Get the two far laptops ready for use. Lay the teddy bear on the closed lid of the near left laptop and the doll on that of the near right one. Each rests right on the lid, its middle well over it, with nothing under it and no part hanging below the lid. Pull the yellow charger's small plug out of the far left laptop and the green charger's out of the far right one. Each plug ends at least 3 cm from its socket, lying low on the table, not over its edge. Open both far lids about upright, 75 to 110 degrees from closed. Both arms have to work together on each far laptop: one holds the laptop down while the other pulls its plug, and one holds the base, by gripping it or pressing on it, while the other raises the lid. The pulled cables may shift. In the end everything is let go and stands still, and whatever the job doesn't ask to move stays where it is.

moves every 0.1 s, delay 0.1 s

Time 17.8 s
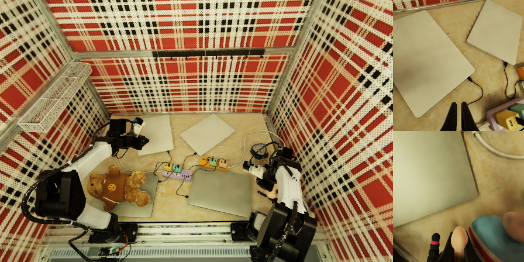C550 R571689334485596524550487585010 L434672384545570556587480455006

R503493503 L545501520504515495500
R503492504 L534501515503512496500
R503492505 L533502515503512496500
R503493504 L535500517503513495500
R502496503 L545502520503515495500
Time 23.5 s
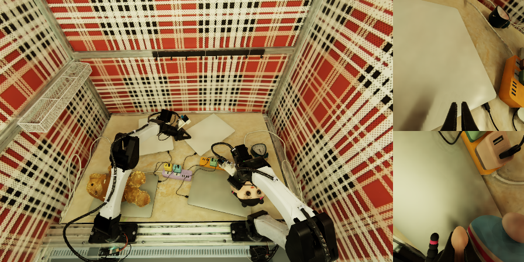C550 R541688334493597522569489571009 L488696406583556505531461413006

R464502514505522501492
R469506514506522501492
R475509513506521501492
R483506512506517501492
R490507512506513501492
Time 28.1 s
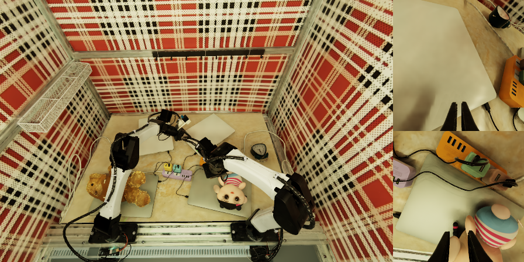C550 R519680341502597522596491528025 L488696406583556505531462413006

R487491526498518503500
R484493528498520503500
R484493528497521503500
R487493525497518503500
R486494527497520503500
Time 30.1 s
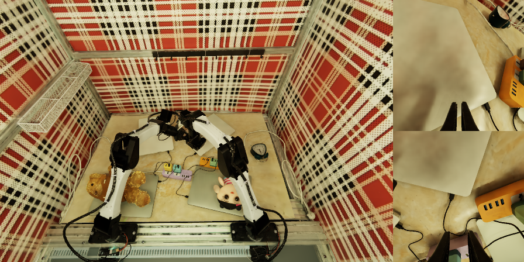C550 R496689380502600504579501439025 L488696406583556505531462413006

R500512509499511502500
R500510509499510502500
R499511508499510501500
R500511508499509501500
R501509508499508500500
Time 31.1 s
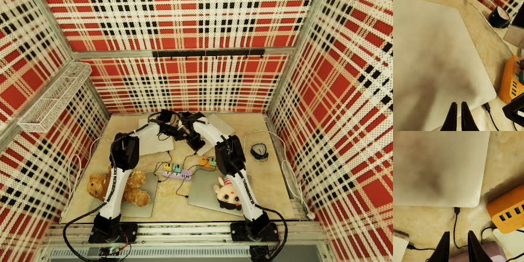C550 R495697384498600501565502424025 L488696406583556505531462413006

R502502503
R502500503
R503500502
R503500502
R503500502
R502500501
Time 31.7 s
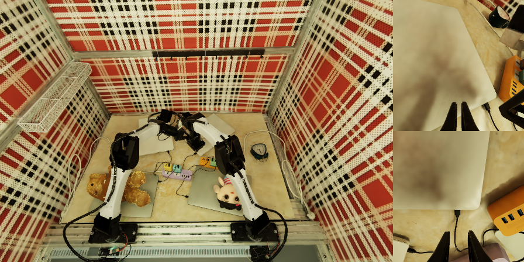C550 R495698385498600501563502422025 L488696406583556505531462413006

R502501500
R502501498
R502500498
R502500498
hold
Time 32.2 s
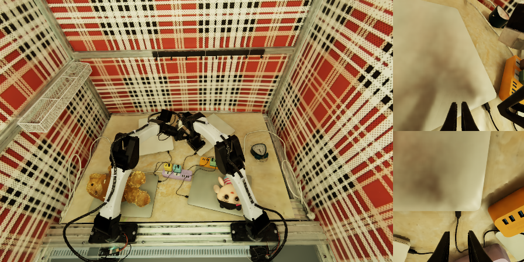C550 R495698385498600501563502422025 L488696406583556505531462413006

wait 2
R498513501 L501503501
R495525502 L502507502
R495533502 L503510502
R496537501 L504514503
R496529503 L504518503
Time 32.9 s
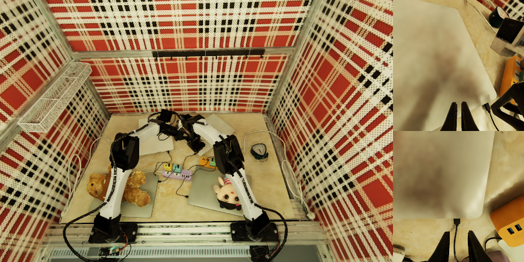C550 R496706384500600499563499422025 L488695407583555505531462412006

R495520505 L505522503
R494512506503500502500 L504528502
R496509504 L504534500
R497508503 L503538499497500501500
R497507502 L503542498496500502500
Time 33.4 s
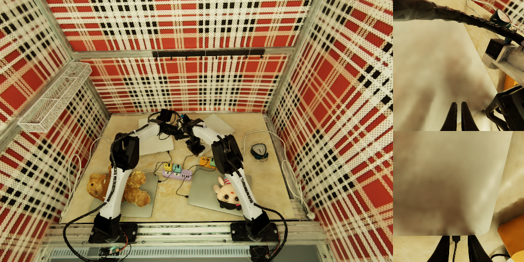C550 R495710385499600499563500422025 L489695408584554507530465411006

R497505502 L501544496494500503500
R498505501 L500544495494500504500
R498504501501500500475 L498552492491499506500
R499504501501500500476 L496559490490498509500
R500502502501500499491 L495566489489497511500
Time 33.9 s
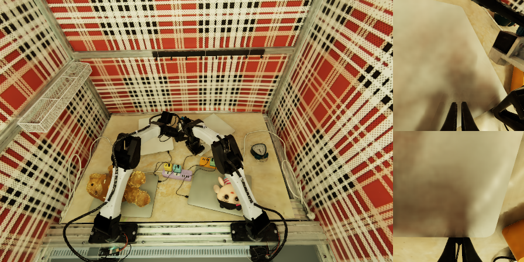C550 R494710385498600500563501422009 L488701408583556507532464412006

R501502501500500499492 L495570488489497512500
R492502493498499502492 L497563488490497511500
R484501487496497504492 L497563488490497511500
R477502482494496507492 L497563488490497511500
R470502476491495509492 L496563487489498511500
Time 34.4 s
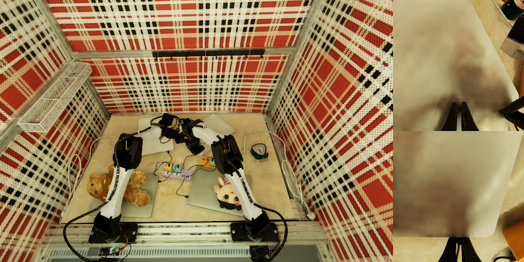C550 R494710385498600500563501422009 L488705409581558508534465413005

R466502472490495511492 L495563486489498511500
R461502468489494512492 L495563485488498511500
R459502466488494513492 L494563484488498510500
R458503465487493514492 L494563484488498510500
R457502465487493514492 L493563484488498510500
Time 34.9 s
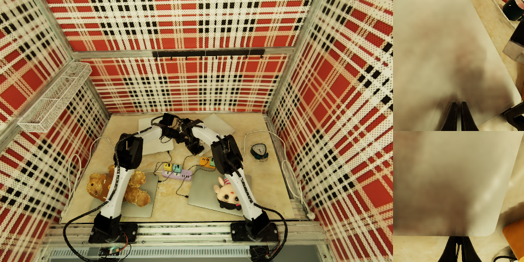C550 R494710385498600500563501422009 L489705410581558509534466412005

R457502465487493514492 L493562483487498510500
R473500477494497506492 L493557483487498509500
R491498491500502499492 L493552483487499508500
R499498497504505495492 L494543484489500506500
R502497500505505493492 L495536485490500504500
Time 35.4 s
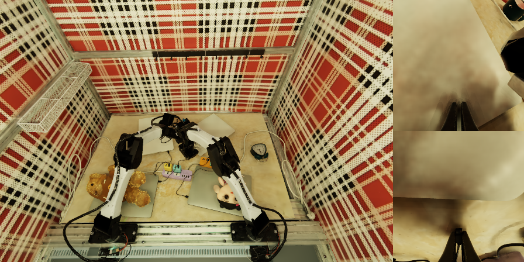C550 R484711377491599493566501425009 L489705410581558509534466412005

R503496501506504493492 L496530486491501502500
R504495501506503493492 L497526486491501502500
R504495501504502495492 L496526486491501502500
R504495501503502497492 L497523487491501501500
R504495501502501498492 L498520487492501501500
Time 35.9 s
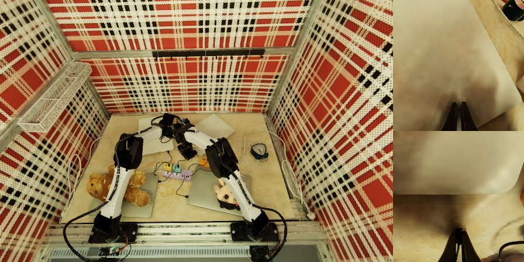C550 R484711377498600499563501423009 L489705410581558509534466412005

R503495500 L498518488493502500500
R503495500 L499515488493502499500
R503495500 L499512489494502499500
R502495500 L500510490494502498500
R501495499 L499510490494502499500
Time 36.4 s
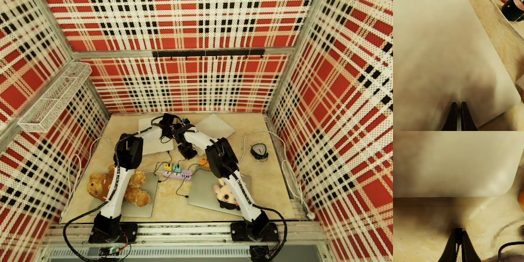C550 R485711378500600500563501422009 L489705409582557509533466412005

R500496499 L499510491494502499500
R500496499 L499510491494502499500
R499496499 L499510491494502499500
R499496499 L499510491494502499500
R498496499 L499510491495502499500
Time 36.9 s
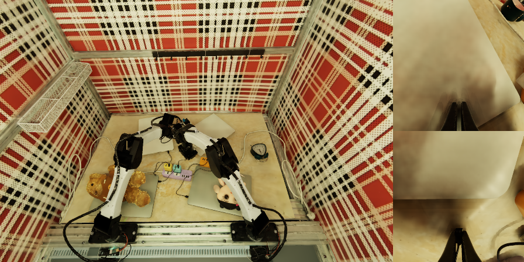C550 R485711378500600501563500422009 L489705409582557508533465412005

R498496499 L499510492495501499500
R498496499 L499510494496501500500
R498496500 L499509496
R498496500 L499509497
R498497501 L498509498
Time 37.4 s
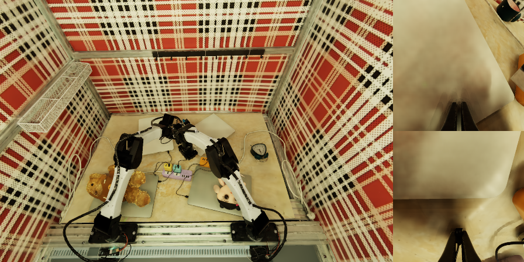C550 R485710378500600500563500422009 L489705407583556505531462413005

R498498500 L498509499
R498499500 L499509499
L499508499
L499508500
L499508501
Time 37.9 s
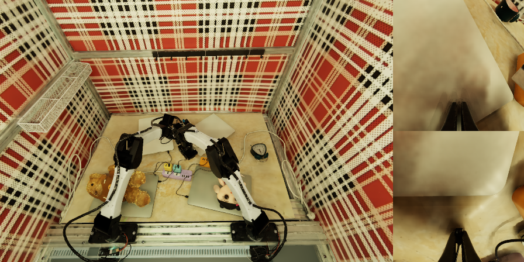C550 R485710378500600500563500422009 L489705407583555505530462413005

L499507501
L499507501
L499507500
L499507500
L499507500
L499507500
L499506500
L499507500
L499507500
L499507500
L499506500
L499507500
L500491501501499501500
L500477502
L501470502502500500500
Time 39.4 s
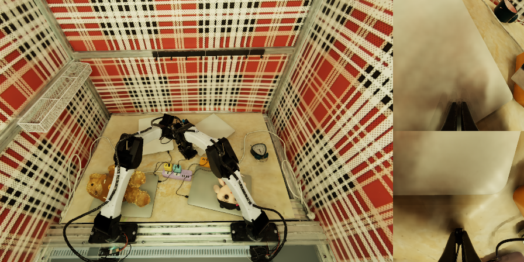C550 R485710378499600500563501422009 L489705407584555504530461413005

R498500508504494502492 L493467512505493501528
R495500515509487504492 L486464524510486501528
R492500521513482506492 L477467537514480503516
R491500524515478506492 L471471548517476504500
R492500522512483505492 L474471545515479502500
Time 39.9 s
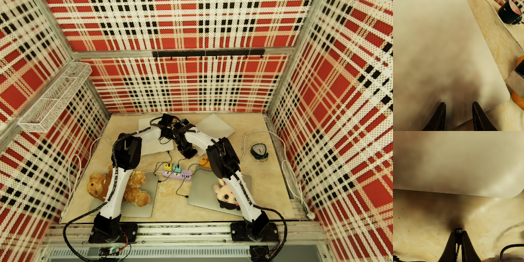C550 R483709380495600506572508431009 L487704408581558512539463416032

R493502524513483505492 L468472550516477502500
R493504525514481505492 L465473553517475503500
R495504520512485504492 L470473545515479502500
R492503523514483505492 L476473535512484501500
R490502526515481506492 L482474525509489501500
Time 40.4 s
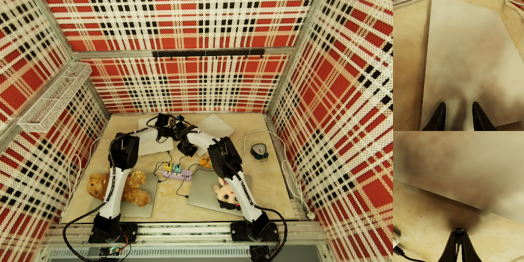C550 R482710386488598516582518446009 L480704419575558531554473421032

R492502522512484505492 L487474518507492500500
R494503517509489504492 L491475514506494499500
R496503511506494503518 L493477512506495498500
R497504506504496502518 L494479511506496498500
R497503504503498502515 L494483510505497497500
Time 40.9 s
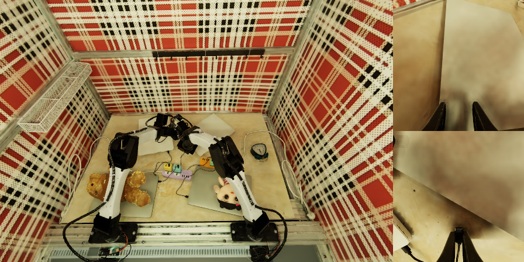C550 R480710391481595523588527460018 L478705422572559537559476423032

R500504502 L494486509505497498500
R500494502 L494489509504497498500
R500483502 L495493509504497498500
R503474502503493497500 L495496508504497498500
R506465501505486494500 L495499507503497498500
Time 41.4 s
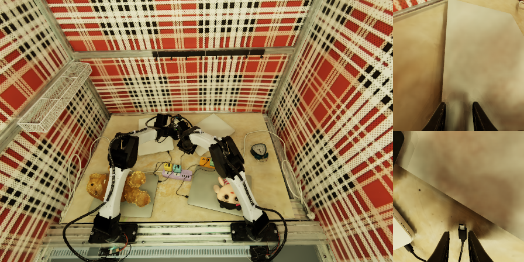C550 R479709391480595524588528463025 L478705423572558539560478423032

R515466502507481491500 L495501506502498498500
R523472501509479489500 L495503505501498498500
R530483500509478488500 L495504503
R535494498508477486500 L495504501
R533499500508476486500 L495507500498498499500
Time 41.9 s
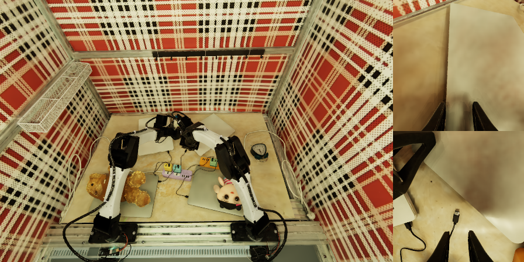C550 R486700390483595526597521486025 L478705424572556541560479422032

R530498502509476487500 L494509499498497500500
R528496503511476488500 L494511499497497501500
R527493504512475489500 L493514498496497501500
R525492506512477489500 L495509498497498501500
R521492508511479491500 L495509498497498501500
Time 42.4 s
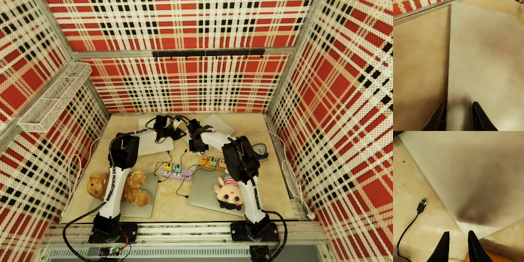C550 R500701387489595529598505519025 L477707424572556541560479423033

R517493508509482492500 L495509498497498501500
R510494507507488494500 L495509498497498501500
R509495506506490495500 L495509498497498501500
R508496505506491496500 L495509498497498501500
R510496504505492496500 L495509498497498501500
